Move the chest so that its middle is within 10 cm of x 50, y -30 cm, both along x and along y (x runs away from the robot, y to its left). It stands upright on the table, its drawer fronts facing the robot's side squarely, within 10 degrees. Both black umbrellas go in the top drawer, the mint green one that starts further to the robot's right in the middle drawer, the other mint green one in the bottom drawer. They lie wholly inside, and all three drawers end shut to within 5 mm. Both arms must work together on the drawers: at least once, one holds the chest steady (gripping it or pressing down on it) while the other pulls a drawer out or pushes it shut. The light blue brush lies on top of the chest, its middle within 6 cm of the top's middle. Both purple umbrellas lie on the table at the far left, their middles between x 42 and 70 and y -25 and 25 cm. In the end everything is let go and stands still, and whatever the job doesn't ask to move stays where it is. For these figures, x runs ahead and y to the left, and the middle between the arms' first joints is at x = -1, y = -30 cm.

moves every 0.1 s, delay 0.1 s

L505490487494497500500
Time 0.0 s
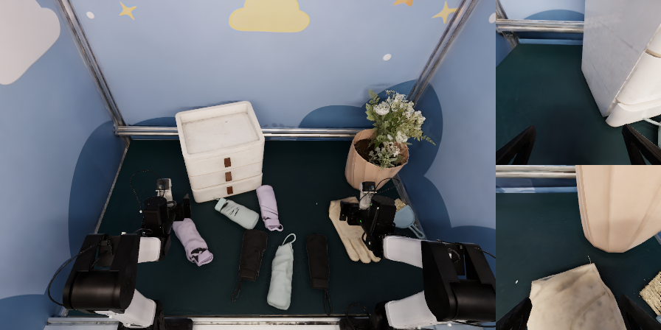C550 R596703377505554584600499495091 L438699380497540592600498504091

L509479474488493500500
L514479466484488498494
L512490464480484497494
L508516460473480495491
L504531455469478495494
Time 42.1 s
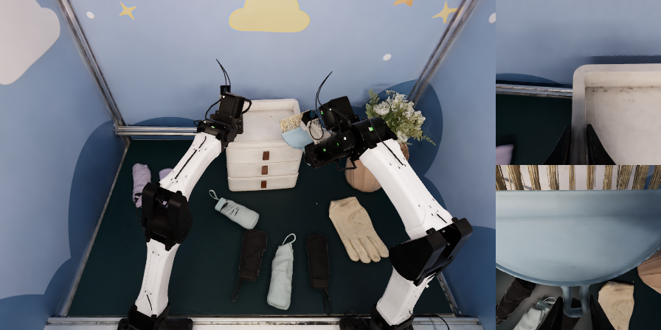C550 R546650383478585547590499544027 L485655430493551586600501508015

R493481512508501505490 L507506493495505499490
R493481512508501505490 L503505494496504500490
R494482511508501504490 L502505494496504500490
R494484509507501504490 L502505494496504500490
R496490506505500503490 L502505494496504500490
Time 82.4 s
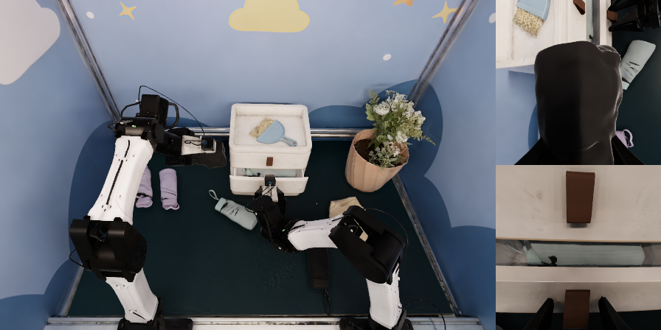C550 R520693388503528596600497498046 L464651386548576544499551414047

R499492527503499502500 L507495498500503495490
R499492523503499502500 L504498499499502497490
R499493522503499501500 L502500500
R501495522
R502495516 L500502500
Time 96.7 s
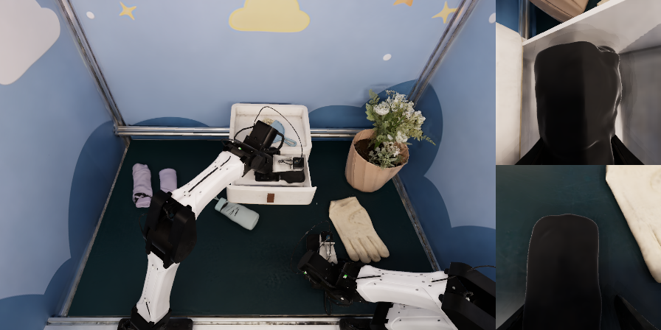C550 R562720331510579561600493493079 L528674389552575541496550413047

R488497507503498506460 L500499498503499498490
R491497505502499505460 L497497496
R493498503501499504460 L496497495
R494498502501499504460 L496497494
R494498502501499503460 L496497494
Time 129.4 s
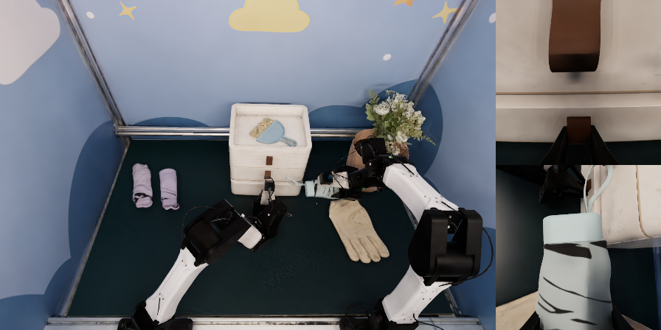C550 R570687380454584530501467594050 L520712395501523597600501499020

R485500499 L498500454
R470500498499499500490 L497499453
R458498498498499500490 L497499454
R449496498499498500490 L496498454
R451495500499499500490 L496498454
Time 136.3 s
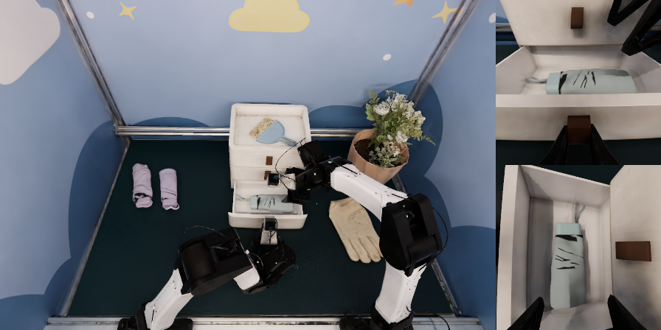C550 R533693381454585525503473596066 L519711360502523597600500498020

R531464486498497505500
R530461486499496505500
R529458487500496506500
R537452485499495507500
R545447482498495508500
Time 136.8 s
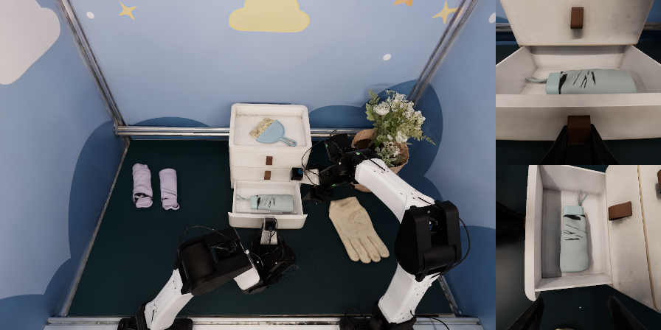C550 R550684378449584519505480598066 L519711360502523597600500498020

R533457483499496506500
R514469484500495504500
R496482484500494503500
R491485489501495502500
R492485493502497502500
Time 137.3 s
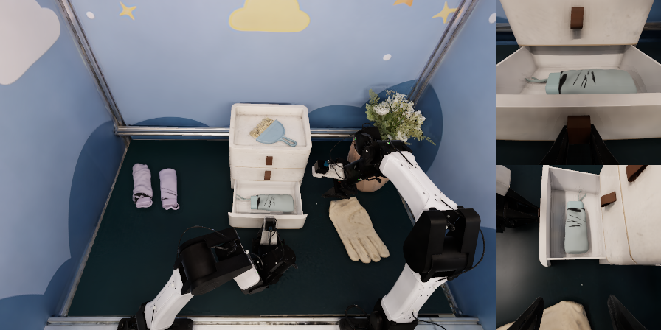C550 R560677375445582517505483598066 L519711360502523597600500498020

R493485495502498501500
R494485497503498501500
R497488499503499501500
R499493499
hold
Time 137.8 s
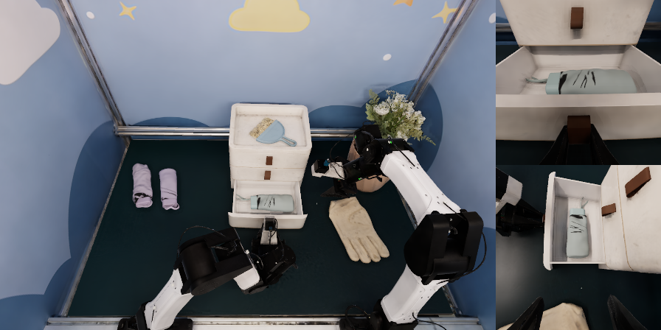C550 R558672374443581517502480598066 L519711360502523597600500498020

hold
R501502501
R501502501
R501502501
R501502501
R501502501
R501502501
R501502501
R500502501
R500502501 L500500501500500500526
R501502501 L500500501500500500526
R501502501 L502500501500501498518
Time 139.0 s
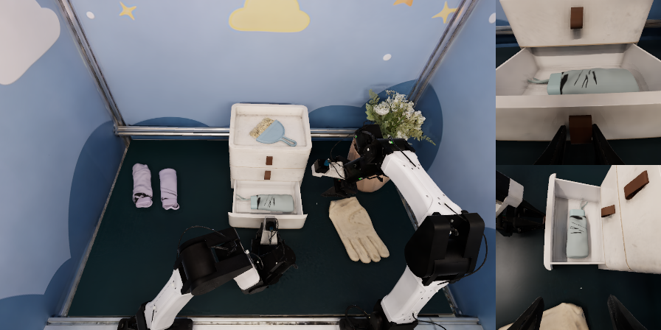C550 R558672374443580517502480598066 L518711360500523597600506499035

R500502501 L507499500500502492500
R500502501 L509499499500503491500
R501502501 L509499499500503491500
L509500514500503492500
L507501528499503494500
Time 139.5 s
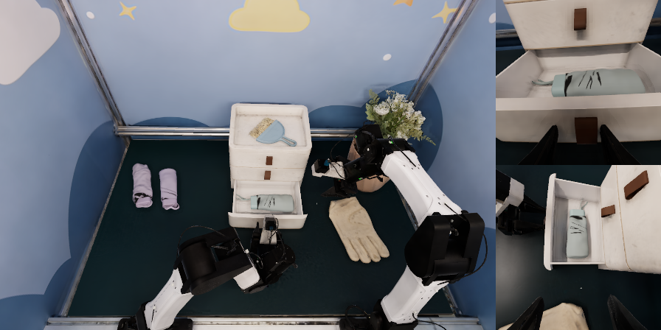C550 R558672374443580517502480598066 L517711361499522597600506500044

L506501541499502497500
L505502548
L506504547
L506505545500503501500
L507506544500503501500
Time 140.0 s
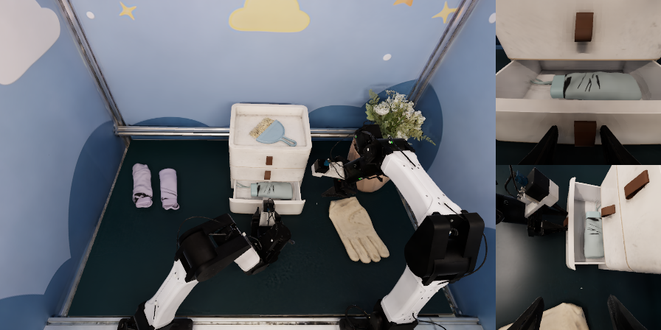C550 R558672374443581517502481598066 L518710377499523597600500501044

L507506544500503501500
L507506539499504502500
L507507534499504502500
L506508526498504503500
L506511521498503503500
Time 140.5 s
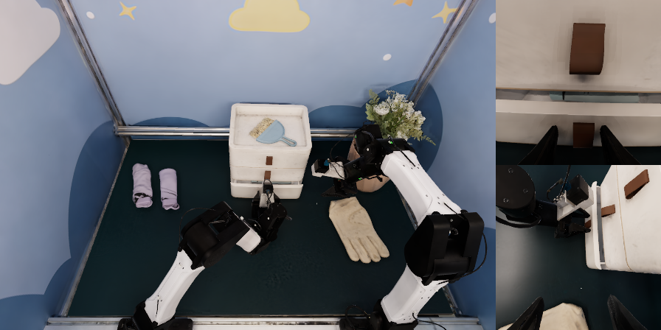C550 R558672374443581517502481598066 L519709393500521598600498501044

L505512518498503504500
L504512518498503504500
L503512513498503503500
L502512508497502503500
L502512505497502503500
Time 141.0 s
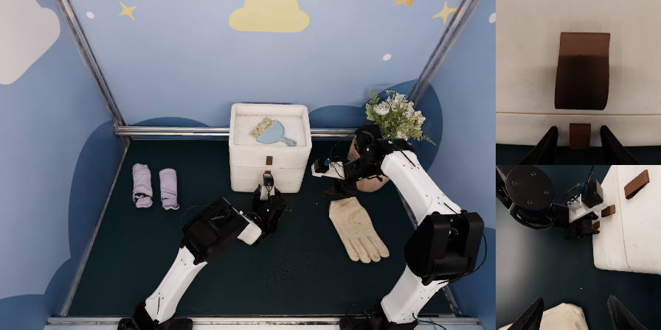C550 R558672374443581517502481598066 L519709399501521598600498500044

L501512505498502503500
L501512491498501503500
L500511477498501503500
L499504465498501503500
L499493458
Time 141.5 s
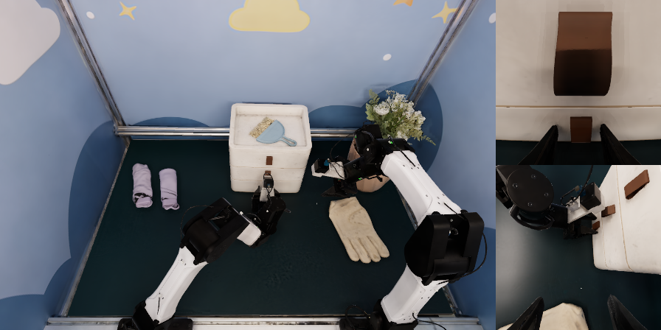C550 R558672374443581517502481598066 L519712397501524597600502499044

L504461458502500498500
L504437462504499495500
L500428463504497495500
L496433463502497497500
L494462473500497500500
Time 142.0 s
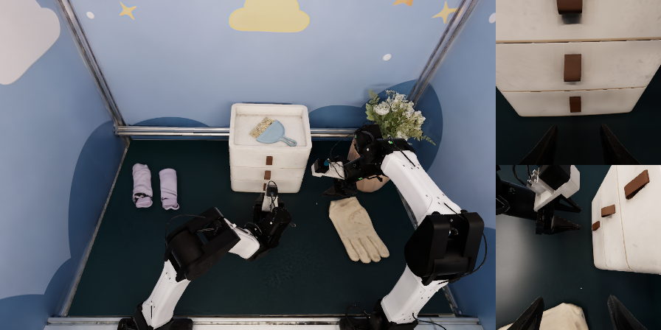C550 R558672374443581517502481598066 L521697381504523597600500496044

L492488483498497503500
L492508491497497505500
L492512494497498505500
L494508495499498503500
L495506495
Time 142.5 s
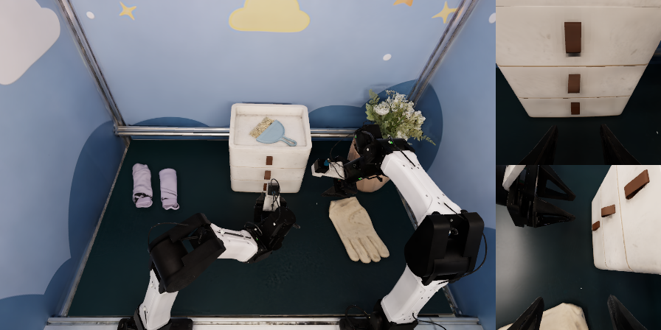C550 R558672374443581517502481598066 L520689377503523597600500497044

L497503496
L498501498
hold
hold
hold
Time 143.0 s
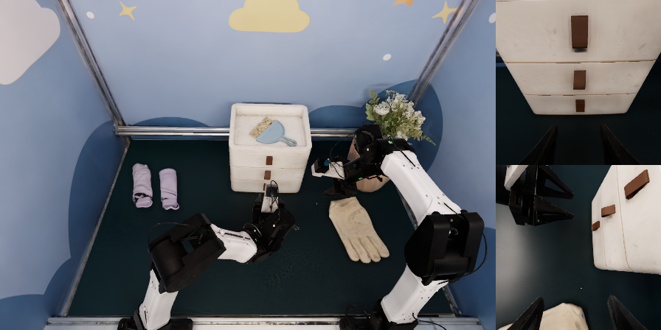C550 R558672374443581517502481598066 L519690376501523597600501499044

hold
hold
hold
hold
hold
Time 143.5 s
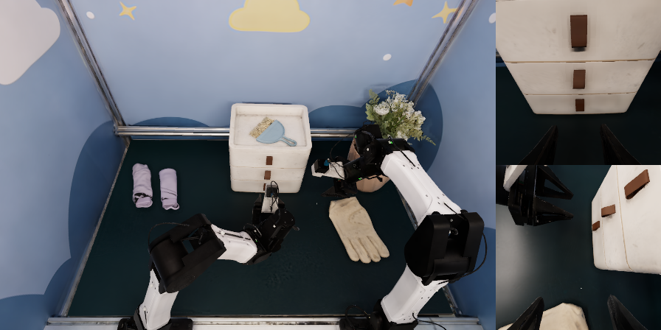C550 R558673374443581517502481598066 L519690376501523597600502499044

hold
hold
hold
hold
hold
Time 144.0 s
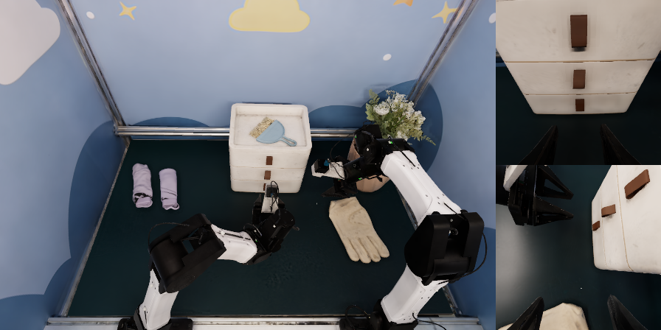C550 R558673374443581517502481598066 L519690376501523597600502499044

hold
hold
hold
hold
hold
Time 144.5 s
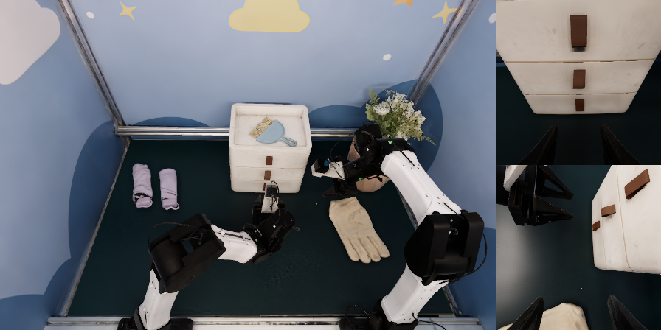C550 R558673374443581517502481598066 L519690376501523597600502499044

done
